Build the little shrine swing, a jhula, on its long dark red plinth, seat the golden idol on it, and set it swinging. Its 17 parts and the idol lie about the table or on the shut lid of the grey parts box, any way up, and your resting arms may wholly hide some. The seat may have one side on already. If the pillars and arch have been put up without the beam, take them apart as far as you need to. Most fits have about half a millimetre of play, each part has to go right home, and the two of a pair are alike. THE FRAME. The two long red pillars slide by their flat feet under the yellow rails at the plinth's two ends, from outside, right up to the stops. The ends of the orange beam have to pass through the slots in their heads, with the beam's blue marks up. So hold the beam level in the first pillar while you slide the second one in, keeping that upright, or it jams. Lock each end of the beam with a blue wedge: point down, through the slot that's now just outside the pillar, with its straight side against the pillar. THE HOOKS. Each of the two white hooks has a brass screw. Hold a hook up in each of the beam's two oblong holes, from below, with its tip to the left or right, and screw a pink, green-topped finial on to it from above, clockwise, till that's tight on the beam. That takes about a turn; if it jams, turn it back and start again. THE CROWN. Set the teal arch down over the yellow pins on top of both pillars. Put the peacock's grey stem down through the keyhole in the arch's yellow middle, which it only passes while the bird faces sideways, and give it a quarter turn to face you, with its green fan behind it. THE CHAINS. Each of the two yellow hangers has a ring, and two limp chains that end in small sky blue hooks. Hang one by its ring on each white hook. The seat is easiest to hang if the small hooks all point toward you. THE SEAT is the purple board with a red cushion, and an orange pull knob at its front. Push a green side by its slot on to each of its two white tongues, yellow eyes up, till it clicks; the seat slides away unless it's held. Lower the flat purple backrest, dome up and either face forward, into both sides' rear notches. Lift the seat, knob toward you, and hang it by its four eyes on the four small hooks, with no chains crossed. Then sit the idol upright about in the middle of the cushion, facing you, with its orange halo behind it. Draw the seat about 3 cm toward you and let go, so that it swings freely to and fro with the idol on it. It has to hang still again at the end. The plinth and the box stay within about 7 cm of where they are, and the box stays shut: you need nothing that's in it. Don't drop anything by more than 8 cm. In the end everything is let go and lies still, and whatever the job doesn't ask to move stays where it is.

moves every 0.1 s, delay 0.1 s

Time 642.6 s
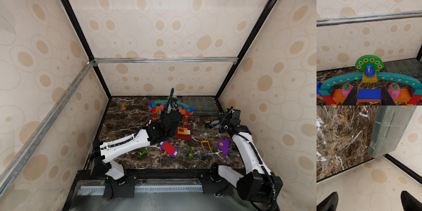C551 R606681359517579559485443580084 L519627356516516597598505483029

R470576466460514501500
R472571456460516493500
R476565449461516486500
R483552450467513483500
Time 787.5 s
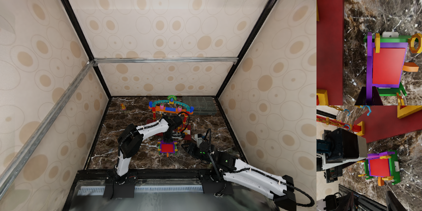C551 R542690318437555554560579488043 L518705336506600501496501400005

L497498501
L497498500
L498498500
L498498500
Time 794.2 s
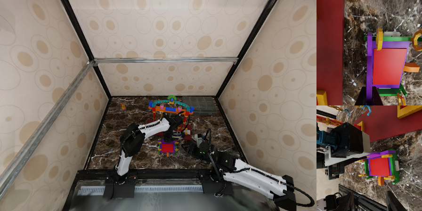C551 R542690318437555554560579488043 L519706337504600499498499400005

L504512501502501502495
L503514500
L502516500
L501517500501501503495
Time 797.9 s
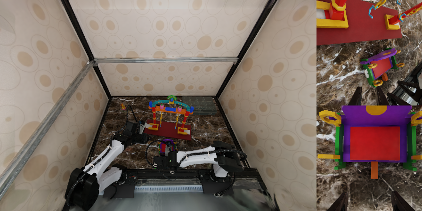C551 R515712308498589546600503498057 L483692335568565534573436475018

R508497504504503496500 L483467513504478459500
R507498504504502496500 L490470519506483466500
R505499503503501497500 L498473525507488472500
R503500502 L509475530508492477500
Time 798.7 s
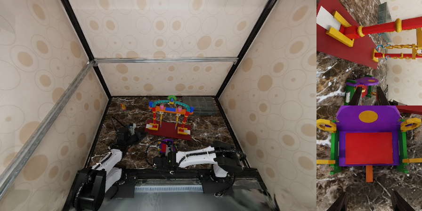C551 R517711309502587550600500496057 L481694346576536555540408505018

L515471518511495480500
L513475512509496482500
L512476509508497483500
L508479506508499488500
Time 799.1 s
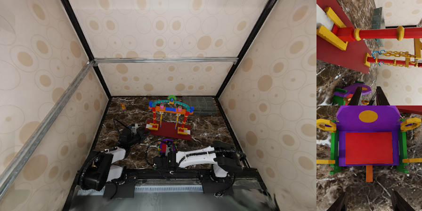C551 R517711309502587550600500496057 L485696349577527558526404511018

L505482504508500493500
L503481503509500496500
L503481503509501497500
L503483502508501498500
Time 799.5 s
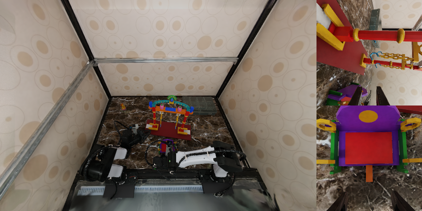C551 R517711309502587550600500496057 L485696349577524559521403512018

L503484501508501498500
L503484501508501498500
L503484501508501498500
L502485501508501499500
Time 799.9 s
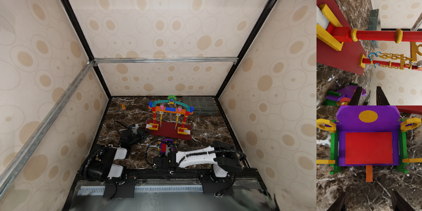C551 R517711309502587550600500496057 L486695349578522559521403510018

L501489501506501499500
L501492500504501500500
L501495500
L501498500
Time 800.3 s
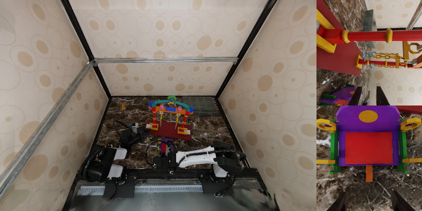C551 R517711309502587550600500496057 L486692350578519560520402505018

hold
L501502500
L501502500
L501502500
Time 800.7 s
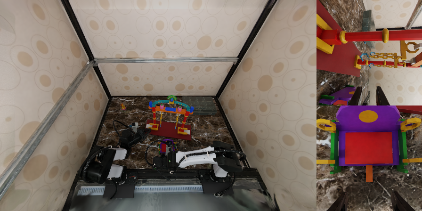C551 R517711309502587550600500496057 L486692350578518560520402504018

L501502500
L501502500
hold
hold
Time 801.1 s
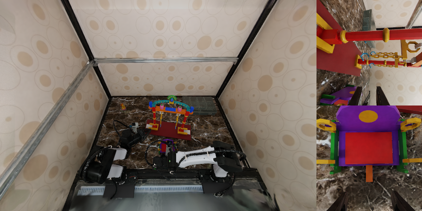C551 R517711309502587550600500496057 L486692350578519559520402504018

hold
hold
hold
hold
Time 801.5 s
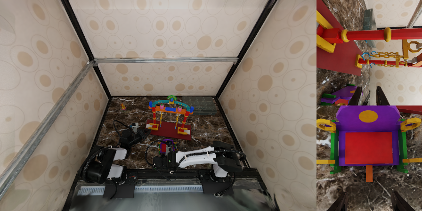C551 R517711309502587550600500496057 L486692350578519559521402505018

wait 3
R500507503
R500514506500499501500
R500521510
R499522512
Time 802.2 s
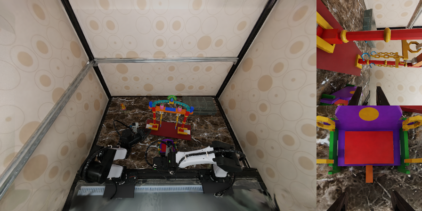C551 R518715310502587550600499498057 L486692350578519559520402505018

R496516512
R494512511500499503500
R494510509500499503500
R496511508
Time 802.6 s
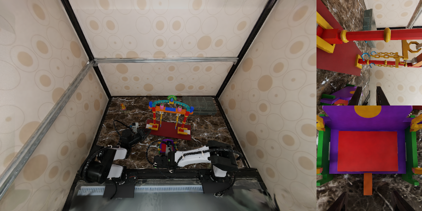C551 R517719313501586550600500498057 L486692350578519559520402505018

R497509506
R497507506
R496507507499501503500
R496507508499501503500
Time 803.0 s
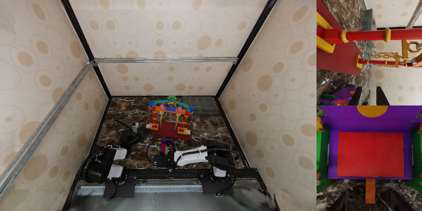C551 R517721314501586550600500499057 L486692350578519559520402505018

R499507506499501501500
R502506503499501499500
R502505501
R502503501
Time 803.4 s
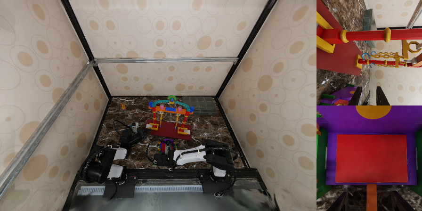C551 R517722315501587550600500498057 L486692350578519559520402505018

R501502501
R501501501
R501501501
R501501501
R501501501
R501501502
hold
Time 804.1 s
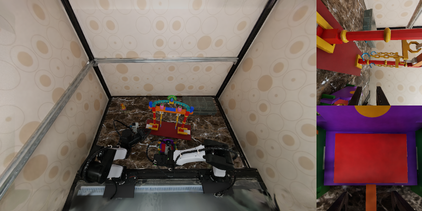C551 R517722315502587550600500498057 L486692350578519559520402505018

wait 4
R499501500
hold
hold
hold
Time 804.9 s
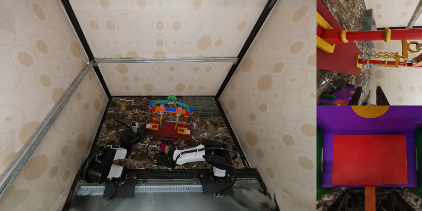C551 R517723315502587549600500497057 L486692350578519559520402505018

hold
R500500500500500501460
R500500500500500501460
R500500500500500500462
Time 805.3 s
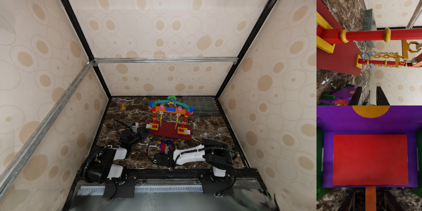C551 R517723315502587549600500497018 L486692350578519559520402505018

R499499501500500500482
R499499501500500500489
R499499500500500500489
R499499501500500500489
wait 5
R498490501500500501490
R497482501
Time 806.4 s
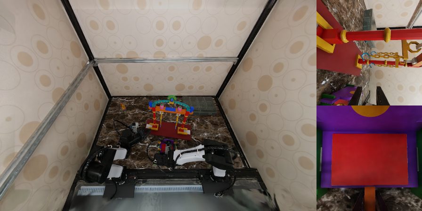C551 R517723315502588548600499497012 L486692350578519559520402505018

R499476501
R499471502
R499467507504500502490
R497464513505501504490
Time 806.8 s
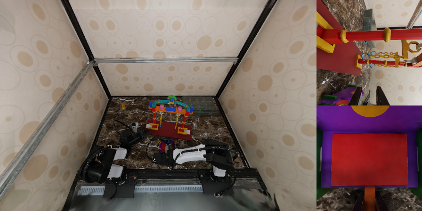C551 R518720315504588547600497497012 L486692350578519559520402505018

R494474521505504503490
R494486527505506500490
R493493532505508500490
R493499531504508499490
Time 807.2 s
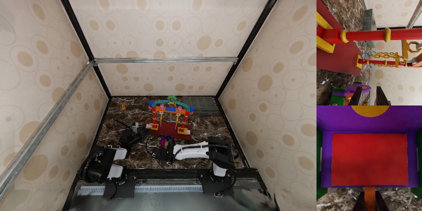C551 R516717323506588547599498489012 L486692350578519559520402505018

R496498523504506499490
R496497520505504500490
R495497517505503501490
R494498517506503502490
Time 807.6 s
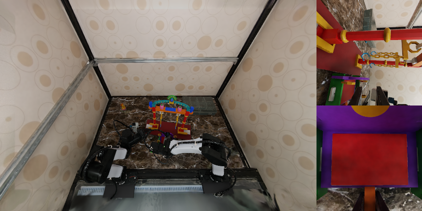C551 R515718327510588546599497484012 L486692350578519559520402505018

R494498516506502502490
R493496515506501503490
R493495515506500503490
R494496515506500502490
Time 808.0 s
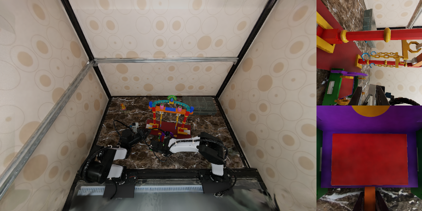C551 R515720330510588546598498482012 L486692350578519559520402505018

R494496513506500502490
R496496512505500501490
R498496511505500501490
R499495510505500500490
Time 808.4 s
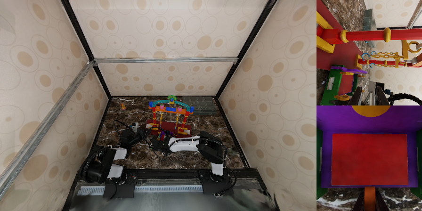C551 R515720333510588546598499481012 L486692350578519559520402505018

R500496508505500500490
R499496506504500500490
R499496505504500500490
R499495505504500500490
R499495505505500500490
R499496505504500500490
R499496505504500500490
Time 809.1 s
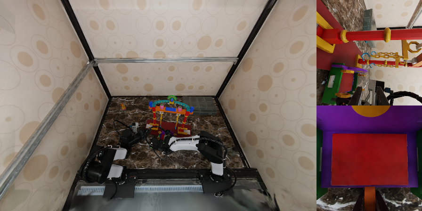C551 R515720333510588547598499481012 L486692350578519559520402505018

R499496504504500500490
R499497503
R499497502
hold
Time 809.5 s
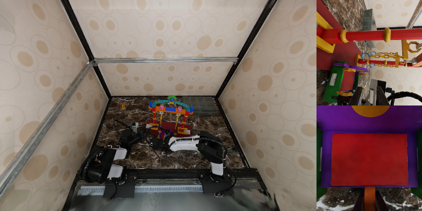C551 R515720334510586550598499481012 L486692350578519559520402505018

hold
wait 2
R499501501498499501490
R497503503497499502490
R498503508497498502490
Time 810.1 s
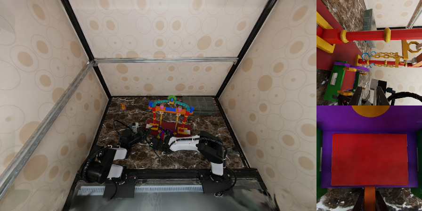C551 R515719335510586550598500482012 L486692350578519559520402505018

R499503514496498502490
R500503517496498502490
R500503518496498502490
R497503516496498502490
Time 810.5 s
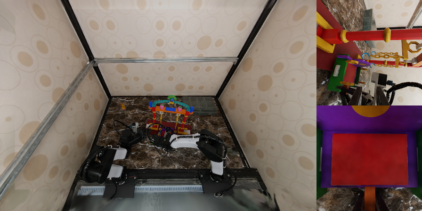C551 R517719341510586551598499481012 L486692350578519559520402505018

R495503513496498502490
R494503510496497503490
R494503506496497503490
R495502505496498503490
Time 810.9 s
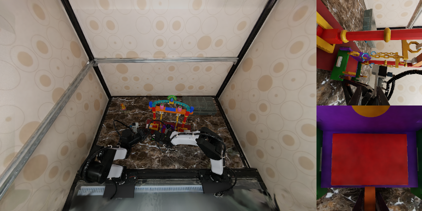C551 R518719346511586551598498482012 L486692350578519559520402505018

R495502505497499503490
R494501506497499503490
R495501506497499503490
R494501505497499503490
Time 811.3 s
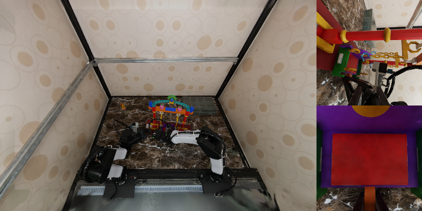C551 R519719348512586551598498481012 L486692350578519559520402505018

R495501503497499503490
R494502500497499503490
R493502499497499503490
R493502499497499504490
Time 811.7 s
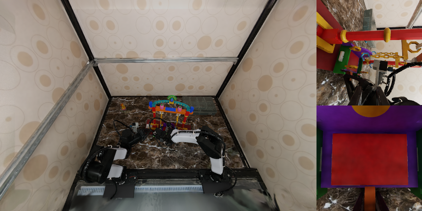C551 R519719349512585551598498481012 L486692350578519559520402505018

R493502499497499504490
R494502499497499503490
R495502499498499502490
R496501499
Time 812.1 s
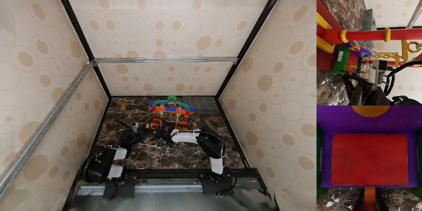C551 R518719349509587549598499482012 L486692350578519559520402505018

hold
hold
hold
hold
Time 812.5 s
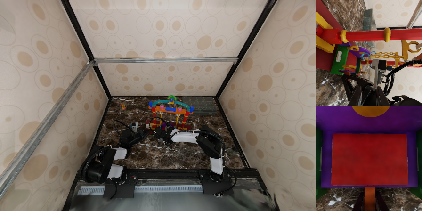C551 R517719349509587548598500482012 L486692350578519559520402505018

R503494498500500499490
R506488496499500498490
R507486496498500497490
R507485496498500497490
R503483499500500500490
R500481501501500502490
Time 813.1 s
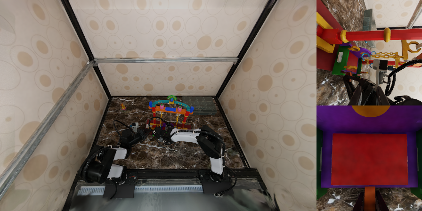C551 R518718348511588547598497483012 L486692350578519559520402505018

R499481502
R498481503502500503490
R500482505502500503490
R502485506
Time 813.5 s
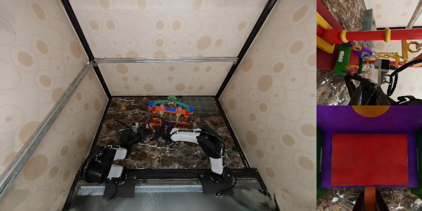C551 R517717349510588547599498483012 L486692350578519559520402505018

R503485507
R502485508
R501485506
R500486504
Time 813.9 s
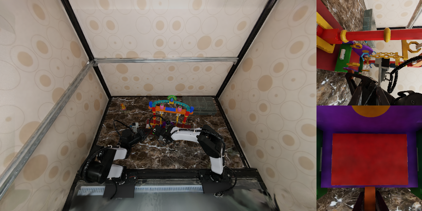C551 R518717351510588547598498483012 L486692350578519559520402505018

R499486503
R499486502
R499486502502501503490
R499487502502501503490
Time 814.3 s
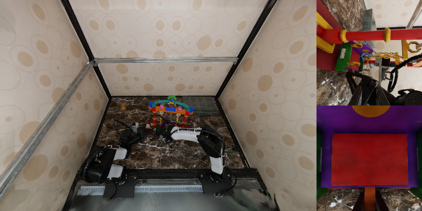C551 R518716351510588547599498483012 L486692350578519559520402505018

R499487502
R499488502
R500493501
R501498500
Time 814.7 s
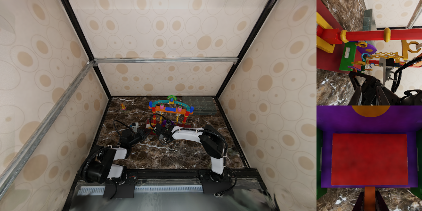C551 R517713352507587549598501483012 L486692350578519559520402505018

R502502499
R502503499
R502502499
R501502499
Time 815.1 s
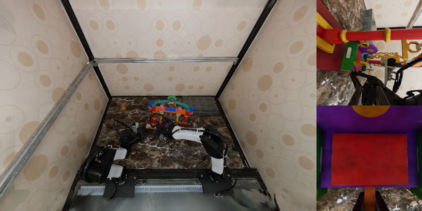C551 R518713352508587548598501482012 L486692350578519559520402505018

R501502499
R501502500
R501502500
R501502500
R501502500
R501502500
R501502500
R501502500
R501502500
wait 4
R500506501499500499490
R499511502
R499511504
R498510504
R498509504
R497507505
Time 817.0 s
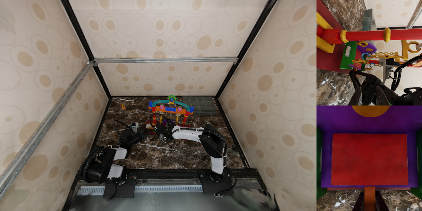C551 R518714352509587548598500481012 L486692350578519559520402505018

R497506506
R497506507
R496505508
R495504508499497499490
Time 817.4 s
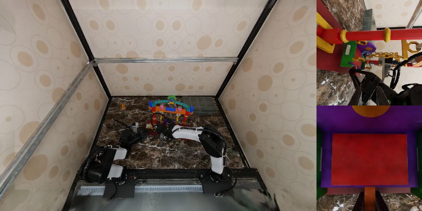C551 R520715354510587548598500480012 L486692350578519559520402505018

R494504508499497499490
R494503508499497500490
R494503506499497500490
R494503504499497500490
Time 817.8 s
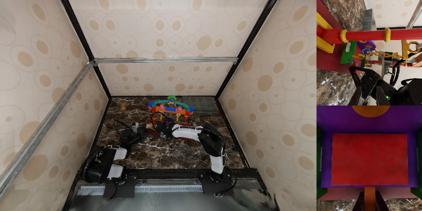C551 R520715356510587548598499480012 L486692350578519559520402505018

R493504503499497500490
R492504502
R492506502
R493507501
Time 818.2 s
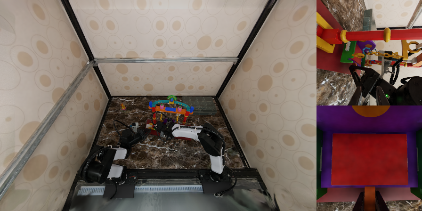C551 R519716357510587548598499481012 L486692350578519559520402505018

R496507499
R497506499
R498505498
R499506497
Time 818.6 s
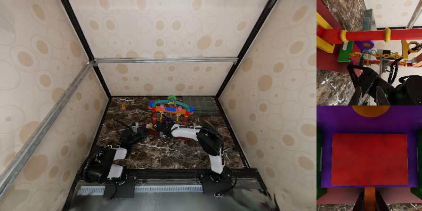C551 R518716357509587548598500482012 L486692350578519559520402505018

R501501496
R502497495
R502497495
R502497495
R502497496
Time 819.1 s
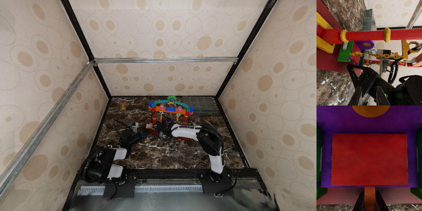C551 R518716357509587548598500482012 L486692350578519559520402505018

R502497496
R501497496
R501497496
R501496497
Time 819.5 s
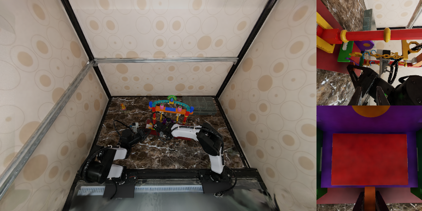C551 R519717357510588547598499482012 L486692350578519559520402505018

R501496499
R501496499
R500496500
R500496500
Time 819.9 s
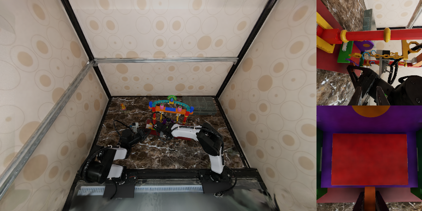C551 R519716356510588547598499482012 L486692350578519559520402505018

R501498500
hold
hold
hold
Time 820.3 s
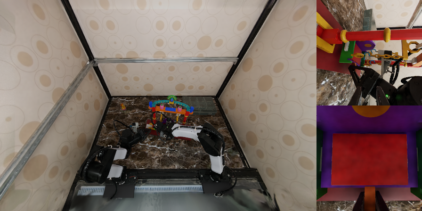C551 R519715356509588547598499482012 L486692350578519559520402505018

hold
hold
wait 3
R498501500501500501490
R496503499501500502490
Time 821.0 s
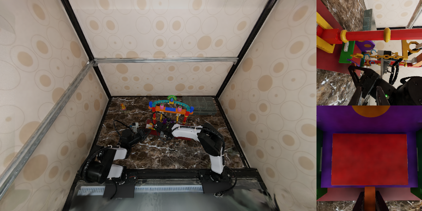C551 R519716356510588547598499482012 L486692350578519559520402505018

R497505499
R497506499
R497506497
R497506496501501501490
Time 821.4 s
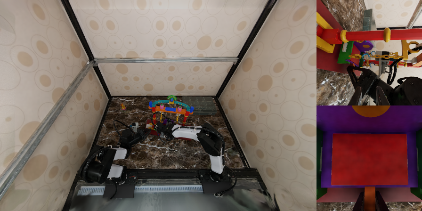C551 R520718355509588547598499482012 L486692350578519559520402505018

R496504492
R495502491
R496501492
R497499493
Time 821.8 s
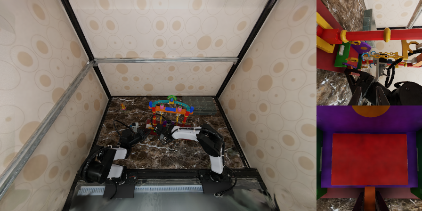C551 R519719353509588547599498484012 L486692350578519559520402505018

R497498494501503501490
R498498494501503501490
R498497493
R499497493
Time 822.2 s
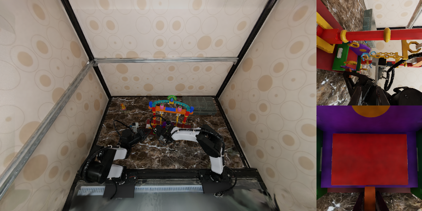C551 R518719351508588547599500483012 L486692350578519559520402505018

R500497495501502500490
R501497497
R503498498
R503498498
